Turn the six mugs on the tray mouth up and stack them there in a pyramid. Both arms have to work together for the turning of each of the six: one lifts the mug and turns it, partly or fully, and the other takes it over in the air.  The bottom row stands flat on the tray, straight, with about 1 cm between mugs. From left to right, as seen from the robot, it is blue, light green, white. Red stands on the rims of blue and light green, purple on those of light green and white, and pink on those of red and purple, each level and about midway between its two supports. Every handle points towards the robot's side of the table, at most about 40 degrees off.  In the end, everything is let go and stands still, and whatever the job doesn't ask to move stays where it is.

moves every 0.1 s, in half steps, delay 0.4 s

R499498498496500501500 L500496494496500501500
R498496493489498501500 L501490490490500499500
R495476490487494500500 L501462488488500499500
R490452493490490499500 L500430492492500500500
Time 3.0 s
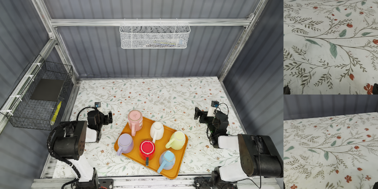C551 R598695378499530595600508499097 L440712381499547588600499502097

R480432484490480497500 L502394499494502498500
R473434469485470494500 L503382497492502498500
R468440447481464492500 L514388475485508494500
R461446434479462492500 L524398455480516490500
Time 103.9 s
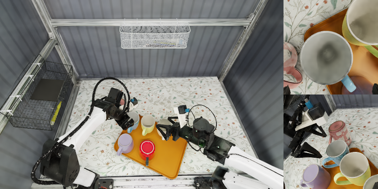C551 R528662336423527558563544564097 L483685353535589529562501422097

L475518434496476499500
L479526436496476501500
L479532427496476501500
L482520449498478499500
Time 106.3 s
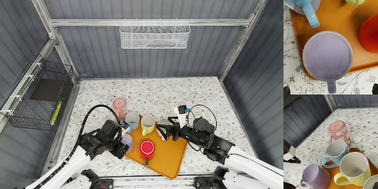C551 R528662336423527558563544564097 L476693321527590535579500439097

hold
hold
L509508513505500497500
L516516525507500496500
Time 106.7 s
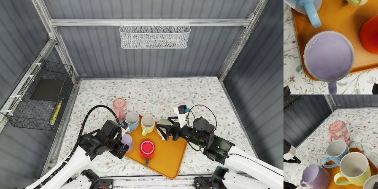C551 R528662336423527558563544564097 L476693321527589536580500441097

L523534536507500496500
L528542539506500495500
L525534534505500497500
L523530530
L519522526505500497500
L518520524
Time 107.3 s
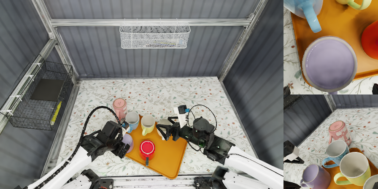C551 R528662336423527558563544564097 L478696324528588538581500441097

L511516518
L509516513
L509514513
L507518510500500500500
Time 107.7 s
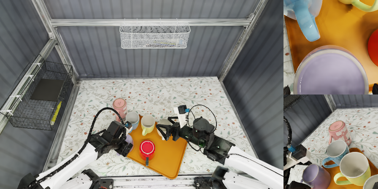C551 R528662336423527558563544564097 L480703327528588538581500441097

L506518508
L505518506498500501500
L503518503495500503500
L501514502
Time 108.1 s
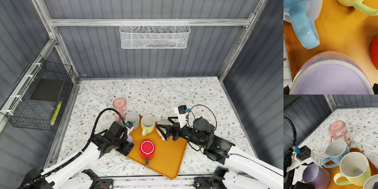C551 R528662336423527558563544564097 L481706329528588539581500441097

L501510502
L501504502
hold
hold
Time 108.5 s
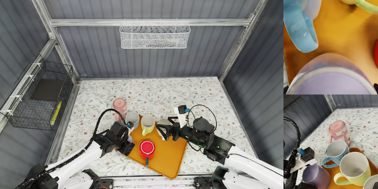C551 R528662336423527558563544564097 L482708330527588538581500441097

hold
hold
hold
hold
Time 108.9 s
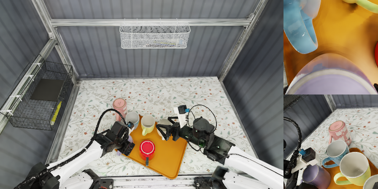C551 R528662336423527558563544564097 L482709330527589537581500441097

hold
hold
hold
hold
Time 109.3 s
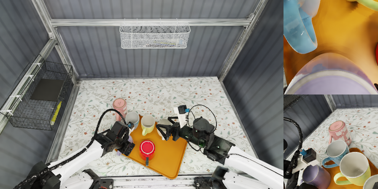C551 R528662336423527558563544564097 L482709330526589536581500441097

hold
L502498501502502501460
L502498501502500501460
L502498501500500500460
L499498502501500498460
L499498502500500500460
R500496500 L502474501503500497490
R500494500499498504500 L502452501506500495490
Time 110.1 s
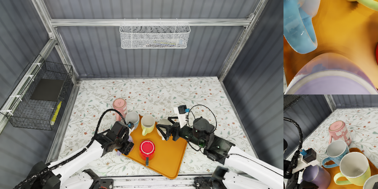C551 R528662336423527558563544564097 L482709330526589536581500441084

R501492502498496506500 L500430494506500495490
R501488502497494510500 L499414489506500495490
R503484505497494512500 L503406488505500489490
R503480505498492514500 L506410485503498482490
R503476505497492518500 L511418484498496477490
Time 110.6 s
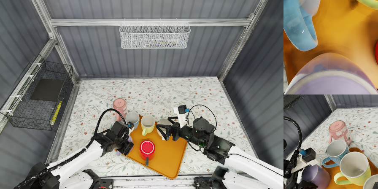C551 R528662336423527557563544564097 L481708329526590536581500441084

R502474507498492520500 L515422484496494472490
R502472507498490522500 L523422486494494465490
R503474505497488524500 L526418489495492461490
R505478506495488524500 L534408491493490454490
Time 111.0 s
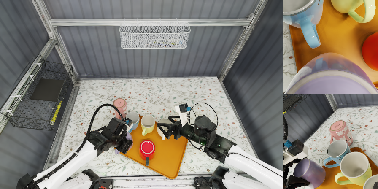C551 R530661337421526555560548563097 L481696328530588538581498441084

R505482504495488524500 L542396491492490448490
R505488504493488523500 L549388497492490441490
R507492504493488523500 L552384501493490438490
R504498499493488517500 L542408500497494451490
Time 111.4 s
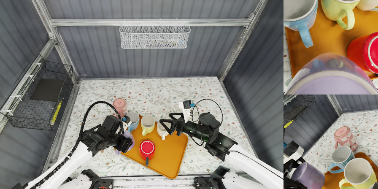C551 R531657340418519553554555564097 L483687325539585536582486444084

R504496499495488517500 L544408505499494448490
R504494499494488519500 L550400513500494442490
R510494503494490521500 L556386523502492436490
R509494505492490521500 L560376530504492430490
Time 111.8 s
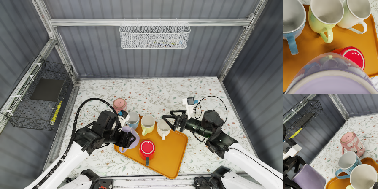C551 R533654342414512550546562563097 L488676325554577534580465451084

R510492503494490521500 L559374534504492428490
R510490503494488521500 L558374538505492426490
R512492503494488521500 L555382541506494429490
R512492503494490521500 L553392540504494428490
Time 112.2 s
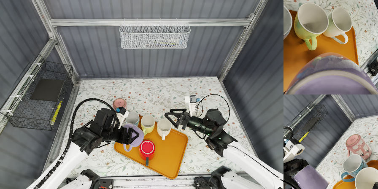C551 R534652343412506548539567563097 L492671325565569533575449458084

R508494500494490521500 L547408545501494432490
R508496500496490522500 L545414546501494432490
R508496500496492520500 L541414552503492432490
R508496500495492517500 L537412552503492432490
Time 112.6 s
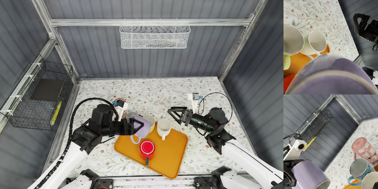C551 R536650346410498545529574561097 L500658331580547538559426467084

R506494500497494516500 L534410554505492433490
R506498500496494513500 L532408553505492433490
R504504501497494512500 L531410553505490433490
R504506499495496511500 L526414553506490435490
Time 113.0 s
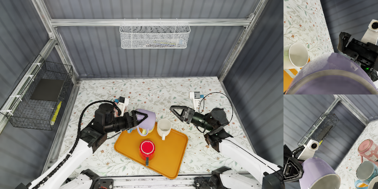C551 R538649348410491542520578559097 L506656339586529541540411478084

R503508497498498508500 L515416536511492449490
R503508497498498506500 L512416531511490453490
R502508499498498506500 L512416524512490458490
R502512501496498505500 L514426525512492460490
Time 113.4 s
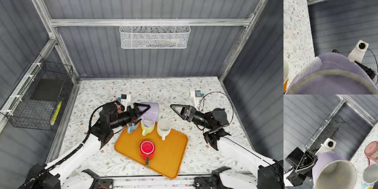C551 R538647349409486539513580558097 L512654349588512545519402489084

R502512501494498505500 L510434524510492465490
R502512499 L506430521511492468490
R502512499 L506424516515492471490
R502514499 L505420512517494472490
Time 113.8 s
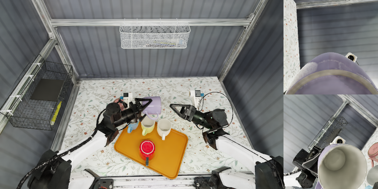C551 R538647349409483538509581558097 L515653354587501549504400495084

R502516499 L507418512517496476490
R500516500496500501500 L507416510517496476490
R500516500 L508414509519496478490
R500516500 L505418504520498481490
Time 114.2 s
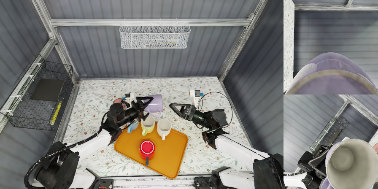C551 R537647350409481538507582557097 L517654358585498552497400501084

R501512498 L500424500522498481490
R501512498 L498426499522498483490
R501512498 L496428499522498483490
R501512498 L496430499521498485490
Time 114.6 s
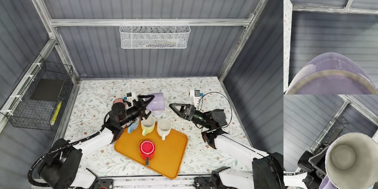C551 R537647350409481538507582557097 L519653360585496553494400503084

R501510498 L496430499521498485490
R500506500 L496434499519498485490
L497446497516498488490
L497464495511500491490
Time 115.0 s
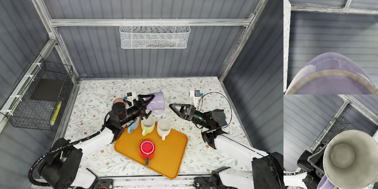C551 R537647350409481538506582556097 L519653360584495553493400503084

L497480495506500495490
L499490498
L499496498
hold
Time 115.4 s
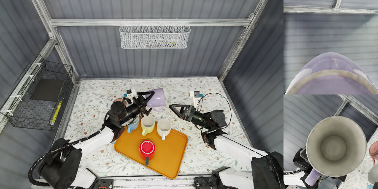C551 R537649350409482538507583556097 L519646360584487554488401496084

hold
hold
hold
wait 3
L500504500
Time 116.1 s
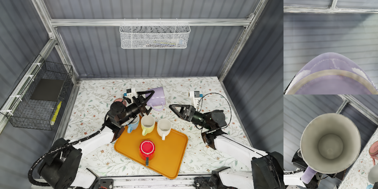C551 R537649350409482538507583556097 L519644360583485553486401494084

L499504502
R491494510502502501500 L500502500
R482488520502504501500 L500498500
R468480530
R456464535508502500500
R467464528508502500500
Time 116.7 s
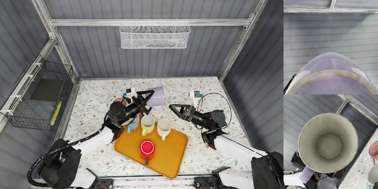C551 R538649350409482538507583556097 L519643360583485553486401493084

R470470525506502500500
R471476521504502499500
R472478519
R474478517505500497500
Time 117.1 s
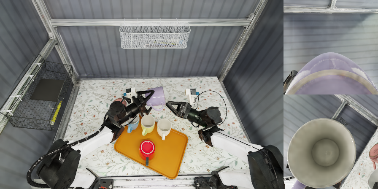C551 R533648354410482539507584555097 L519643360583485553486401494084

R477480516505500497500
R475480516
R480484511
R483486510
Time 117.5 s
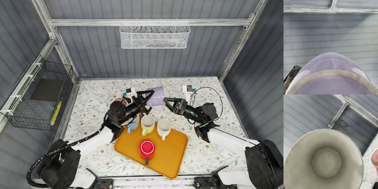C551 R529646357410481539507583555097 L519643360583485553486401494084

R482486511
R480484511
R482484511
R485484510
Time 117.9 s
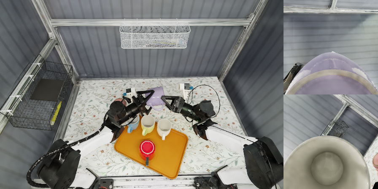C551 R526644358410482539507583555097 L519643360583486554486401494084

R488486507
R488486505
R491488504
R491488502
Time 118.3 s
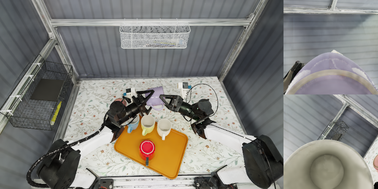C551 R525644359410482539507583555097 L519643360583486554486401494084

R493488502
R493488502
R493490502
R496494501
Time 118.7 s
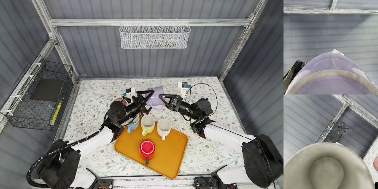C551 R524644360410482539507583555097 L519643360583486554486401494084

hold
hold
hold
hold
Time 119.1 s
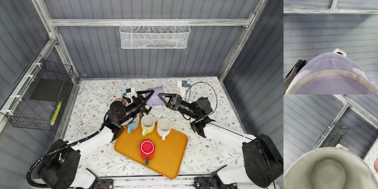C551 R523642360410482539508582556097 L519643360583486554486401494084

hold
R500498500502498501460
R500498500502500501460
R500498500502500501460
R500500500502500501460
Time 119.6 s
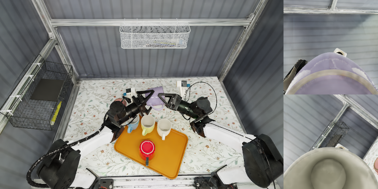C551 R523642360410482539508582556097 L519643360583486554486401494084

R500500500502500501460
R504474495511500505490 L504530501492500506490
R509450492519502512490 L505560504482500511490
R507450490519502512490 L505562504482500513490
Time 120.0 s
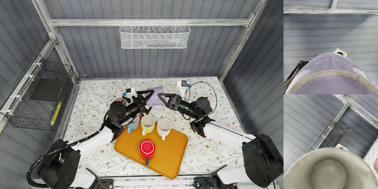C551 R523642360410482539508582557089 L519643360583486554486401494084

R507450490518502509490 L505560504482502511514
R509450490518502509490 L505560504482502511514
R509452490518502509490 L505560504482502511513
R509452490518502511490 L505562504480502513500
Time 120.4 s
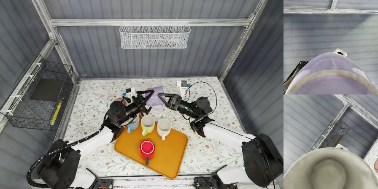C551 R523642360410481539508582557089 L519643360583485554487401494084

R509450490518502511490 L507564504480502513500
R507450490516502511490 L507564504480500513500
R507456492514500510490 L500560500482502511500
R507460492512500508490 L495556496483502510500
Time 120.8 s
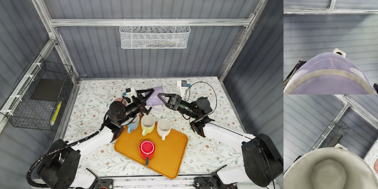C551 R523642360410481539508581558089 L519643360583485554486401493097

R508470494511500499490 L486556490483502510500
R509482496507502490490 L480558484483502510500
R513488500506502479490 L473560480483504510500
R515492498505504468490 L467558478483504510500
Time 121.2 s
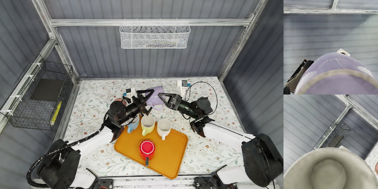C551 R523641360410480538507580559089 L519644360583486554487401495097

R519494499507504460490 L460560474484504512500
R521500500505504454490 L456564473483502514500
R516510496504504449490 L455568470483502522500
R509528490499502446490 L456566471487502530500
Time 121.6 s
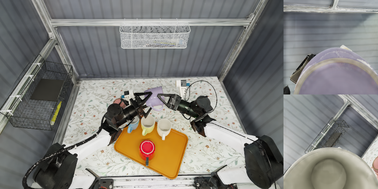C551 R523641360408485537512579560089 L516645357584487553487401496097

R505554489494502442490 L460554472493504531500
R507576492487504438490 L463546470499506531500
R503586488485506435490 L469552470499506531500
R501586484485504435490 L471556471499506531500
